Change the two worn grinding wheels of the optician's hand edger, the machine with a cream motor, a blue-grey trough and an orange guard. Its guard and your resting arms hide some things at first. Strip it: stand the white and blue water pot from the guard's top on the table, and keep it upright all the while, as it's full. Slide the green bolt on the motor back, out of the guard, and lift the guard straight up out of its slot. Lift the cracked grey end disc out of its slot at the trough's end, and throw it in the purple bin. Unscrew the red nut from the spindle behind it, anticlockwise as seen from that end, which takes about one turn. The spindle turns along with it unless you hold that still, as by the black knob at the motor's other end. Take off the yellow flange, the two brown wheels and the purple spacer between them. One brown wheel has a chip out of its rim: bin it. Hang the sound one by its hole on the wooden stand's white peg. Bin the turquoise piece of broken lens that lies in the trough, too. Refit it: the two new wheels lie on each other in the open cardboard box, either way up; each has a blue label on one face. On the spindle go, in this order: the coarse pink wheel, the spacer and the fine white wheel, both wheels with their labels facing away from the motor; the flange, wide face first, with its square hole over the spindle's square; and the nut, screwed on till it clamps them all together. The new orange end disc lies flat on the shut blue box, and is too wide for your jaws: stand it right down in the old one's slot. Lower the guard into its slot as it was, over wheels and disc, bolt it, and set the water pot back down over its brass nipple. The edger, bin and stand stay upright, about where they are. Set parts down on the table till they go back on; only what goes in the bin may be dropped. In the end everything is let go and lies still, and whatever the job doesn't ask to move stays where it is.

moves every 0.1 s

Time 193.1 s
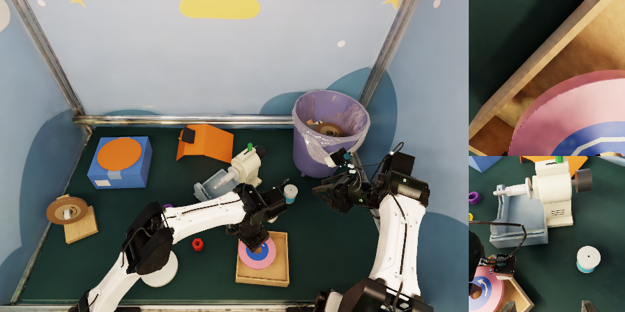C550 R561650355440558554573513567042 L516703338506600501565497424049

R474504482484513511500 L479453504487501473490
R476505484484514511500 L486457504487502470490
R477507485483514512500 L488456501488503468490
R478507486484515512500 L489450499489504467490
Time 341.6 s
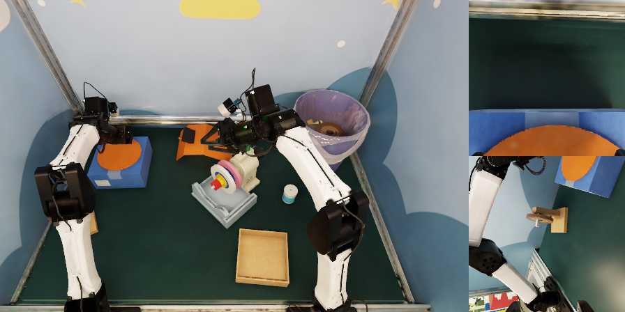C550 R483634379410544505543585530036 L394687435497581559600500506084

R486507498486500502500
R487507499487500501500
R490508501491500501500
R492508503494500500500
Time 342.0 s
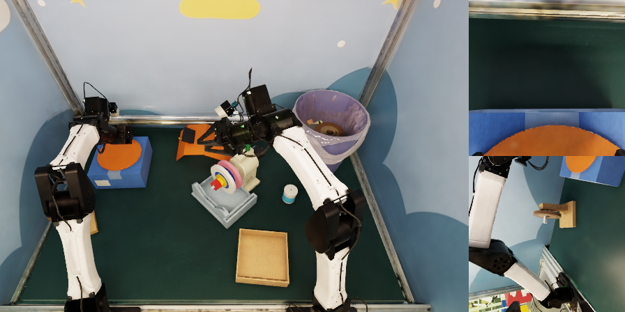C550 R481634377409542502542589521036 L394687435497581559600500506084

R494509503496499499500
R494509503497499499500
R494509503
R494510503
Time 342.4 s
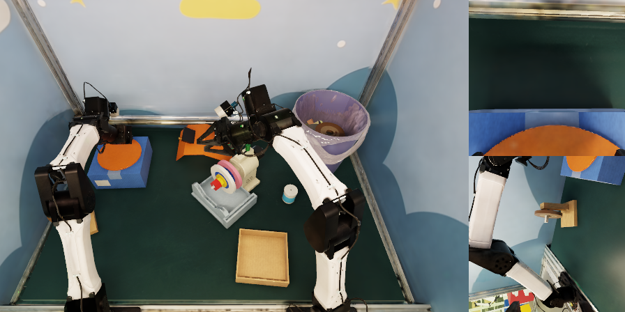C550 R480634377409542501541589519036 L394687435497581559600500506084

R495509503
R497506502
hold
hold
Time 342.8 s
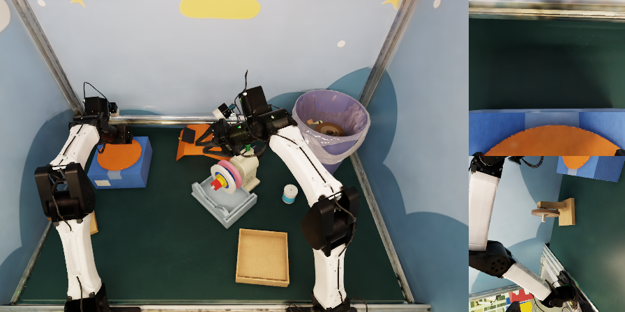C550 R479636378410543499542589517036 L394687435497581559600500506084

R500498499
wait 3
L502503505
L505507511
L505511516
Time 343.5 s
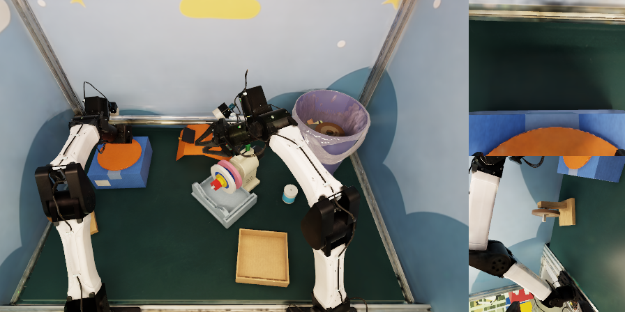C550 R479636378410543499542589517036 L394687437497580560600500505084

L504515520
L505519515
L505519509
L504515504
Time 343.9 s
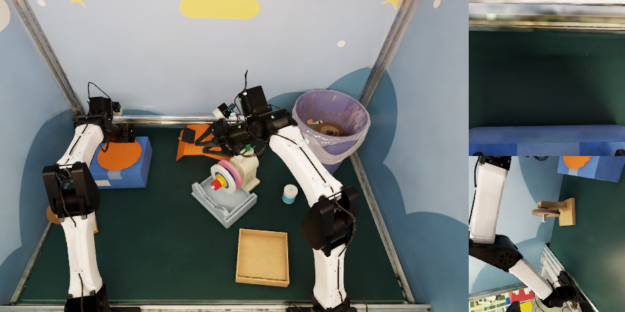C550 R479636378410543499542589517036 L394691441497580560600500505084

L503511504
L502511503
L502513503
L502513500
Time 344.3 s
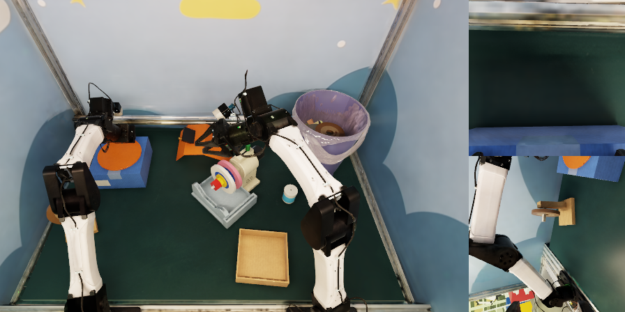C550 R479636378410543499542589517036 L394691441497580560600500505084

L502514496
R500498500 L502511490498499500500
R500498500 L502511483496499499500
R500498500 L502511477493499499500
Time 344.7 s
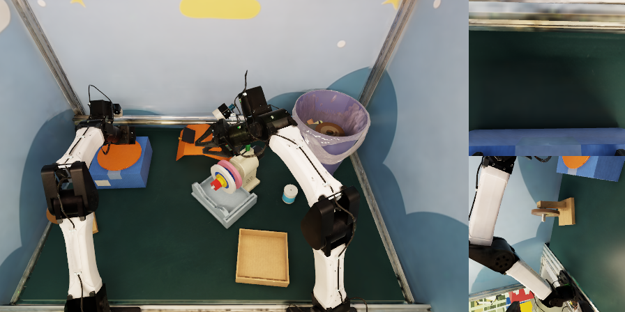C550 R479637378410543499542589517036 L394692440496578562600500505084

R500498500 L501511472490499499500
R500498500 L501512469489499499500
R500498500 L501512467488499499500
R500498500 L502513464488499499500
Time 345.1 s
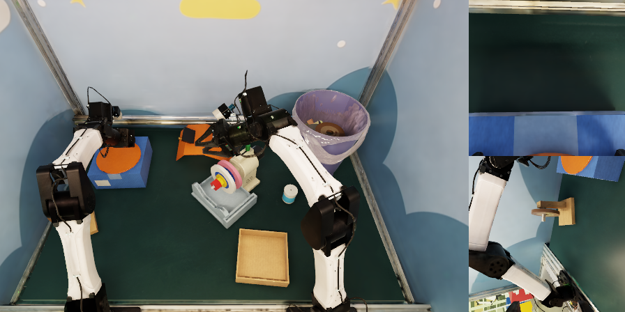C550 R479637378410543499542589517036 L395691435497580560600500505084

R500498500 L503513464487499499500
R500498500 L503514465487499499500
R501498500 L503514467488500499500
L502515469488499499500
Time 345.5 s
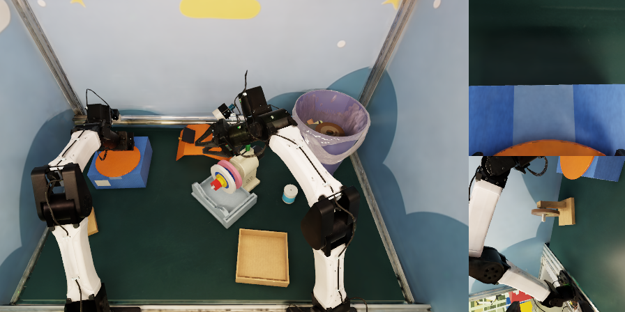C550 R479637378410543499542589517036 L395691430497581558600501505084

L502515474489500499500
L501515476489500499500
L501515475489500499500
L501515473489499499500
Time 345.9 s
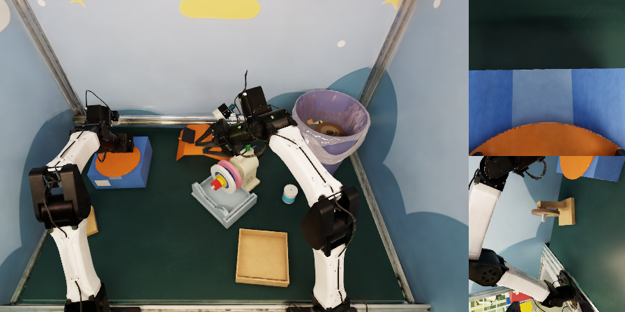C550 R479637378410543499542589517036 L396691427497583556600501505084

L501515473489499499500
L501515475489499499500
L501515478490499499500
L500515480490499499500
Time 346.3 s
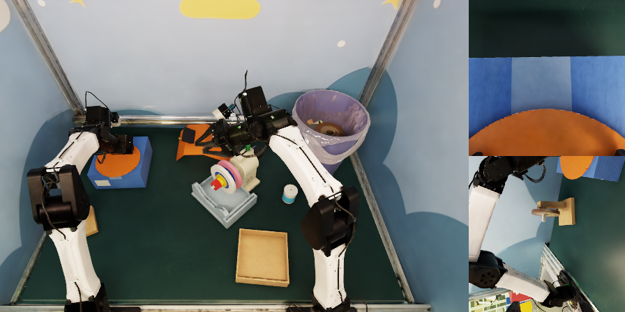C550 R479636378410543499542589517036 L396691425497584555600501505084

L500514481490499499500
L500514482491499499500
L500514482491499499500
L500514482491499499500
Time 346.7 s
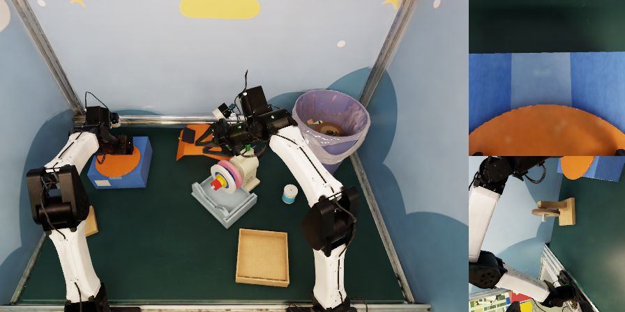C550 R479636378410543499542589517036 L396691424497584554600501505084

L500514484491499499500
L500513487492499499500
L500513489493500499500
L500513490494500499500
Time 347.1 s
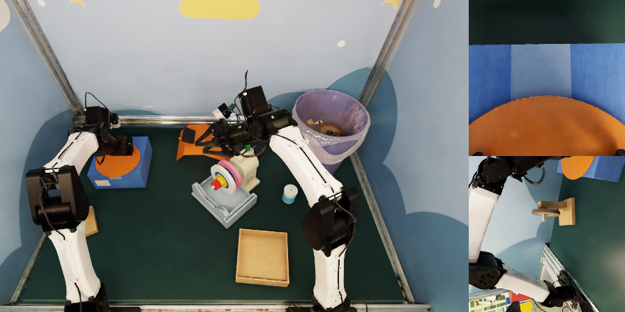C550 R479636378410543499542589517036 L396691423497585553600501505084

L500513491494500499500
L500513491494500499500
L500513491495500499500
L500513492495500499500
L500513492495500499500
L500513492495500499500
L500513492495500499500
L500513492495500499500
L500513492495500499500
L500513492495500499500
L500513492495500499500
L499503495495500499500
L498493498496500499500
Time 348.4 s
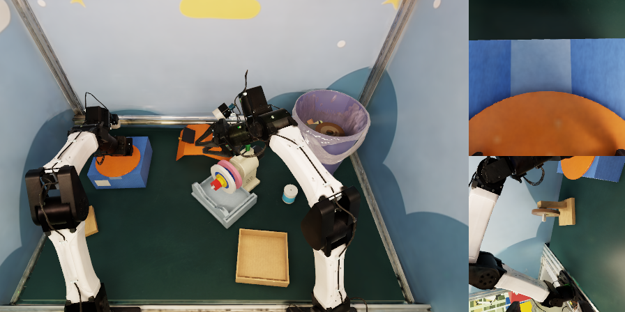C550 R479636378410543499542589517036 L396691422497586551600501505084

L498489507497500499500
L498485522
L498487540505500500500
L499488550507500500500
